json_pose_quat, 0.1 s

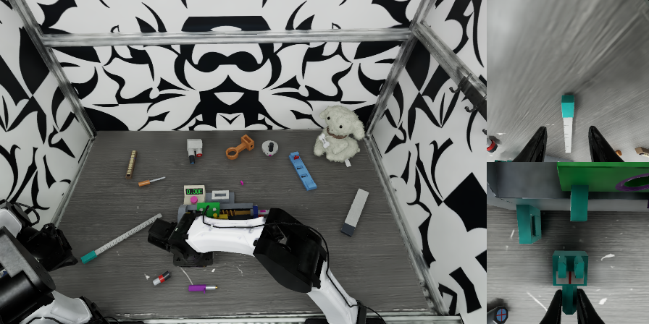R 198 84 34, 22 1 -97, 2 -100 -1, 13. L 196 438 68, 14 -18 -97, 80 60 1, 39. Camera -130 -47 861, 64 -1 -77, -1 -100 0
{"right": {"position": [0.198, 0.084, 0.034], "rotation": [0.004, -0.994, -0.008, -0.113], "gripper": 0.013}, "left": {"position": [0.196, 0.438, 0.068], "rotation": [0.105, 0.447, 0.887, -0.046], "gripper": 0.039}}

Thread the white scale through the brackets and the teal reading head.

{"right": {"position": [0.204, 0.081, 0.034], "rotation": [-0.004, -0.993, -0.010, -0.119], "gripper": 0.000}, "left": {"gripper": 0.040}}
